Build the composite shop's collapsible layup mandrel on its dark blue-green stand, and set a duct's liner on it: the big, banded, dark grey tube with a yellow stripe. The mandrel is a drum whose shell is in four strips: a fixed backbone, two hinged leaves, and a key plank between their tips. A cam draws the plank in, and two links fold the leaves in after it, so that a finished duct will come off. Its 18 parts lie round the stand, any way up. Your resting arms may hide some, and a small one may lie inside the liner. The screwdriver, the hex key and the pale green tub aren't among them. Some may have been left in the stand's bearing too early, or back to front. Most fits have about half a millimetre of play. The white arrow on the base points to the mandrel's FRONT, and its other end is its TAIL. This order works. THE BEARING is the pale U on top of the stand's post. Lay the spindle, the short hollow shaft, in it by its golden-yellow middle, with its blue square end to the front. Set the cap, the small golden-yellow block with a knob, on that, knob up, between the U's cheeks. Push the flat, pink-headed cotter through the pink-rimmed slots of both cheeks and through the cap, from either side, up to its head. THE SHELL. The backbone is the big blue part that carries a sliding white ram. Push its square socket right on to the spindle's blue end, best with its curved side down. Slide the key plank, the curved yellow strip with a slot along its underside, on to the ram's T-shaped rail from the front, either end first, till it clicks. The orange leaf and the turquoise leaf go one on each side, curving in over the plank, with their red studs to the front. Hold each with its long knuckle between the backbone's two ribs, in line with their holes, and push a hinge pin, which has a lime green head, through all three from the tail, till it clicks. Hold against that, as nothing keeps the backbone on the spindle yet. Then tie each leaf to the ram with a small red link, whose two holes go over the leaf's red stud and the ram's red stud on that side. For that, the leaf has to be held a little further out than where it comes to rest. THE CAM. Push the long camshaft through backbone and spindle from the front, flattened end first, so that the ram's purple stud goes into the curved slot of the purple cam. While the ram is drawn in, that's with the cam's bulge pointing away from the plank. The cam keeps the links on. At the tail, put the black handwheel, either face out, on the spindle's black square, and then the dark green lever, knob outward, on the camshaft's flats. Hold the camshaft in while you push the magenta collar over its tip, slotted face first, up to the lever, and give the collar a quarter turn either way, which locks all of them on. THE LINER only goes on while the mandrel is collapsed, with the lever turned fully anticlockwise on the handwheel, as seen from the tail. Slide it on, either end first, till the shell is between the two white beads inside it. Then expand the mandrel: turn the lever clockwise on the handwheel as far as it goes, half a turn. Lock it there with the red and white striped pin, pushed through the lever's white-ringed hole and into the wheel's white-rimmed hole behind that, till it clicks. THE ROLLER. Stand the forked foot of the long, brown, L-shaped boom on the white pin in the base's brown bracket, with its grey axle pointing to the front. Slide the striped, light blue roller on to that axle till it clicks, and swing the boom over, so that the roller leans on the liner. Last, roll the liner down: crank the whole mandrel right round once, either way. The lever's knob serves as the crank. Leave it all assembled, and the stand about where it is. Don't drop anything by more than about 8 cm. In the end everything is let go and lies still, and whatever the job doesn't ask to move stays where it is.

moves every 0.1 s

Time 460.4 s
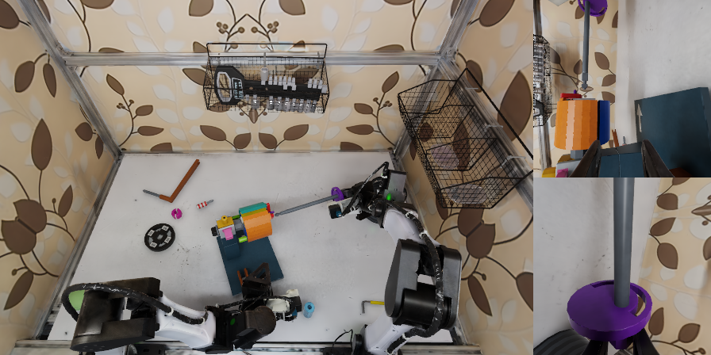C552 R557695383458560568479420557020 L497703327527524593504597474034

R498500498
R498500498
R497500498
R498500499
R498500499499503501490
